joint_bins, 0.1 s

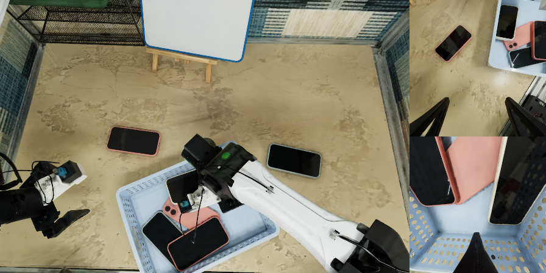R joints 48 111 84 -67 2 -67, 237 -53 66, -4 -7 -100, 91 42 -7, 0. L joints 20 66 52 -67 29 73, 216 297 140, 28 -41 -87, -82 -58 1, 93. Camera 150 -4 756, 32 1 -95, 3 -100 -1

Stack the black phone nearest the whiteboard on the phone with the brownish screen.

126 130 129 130 130 126 0 128 128 128 128 128 128 254
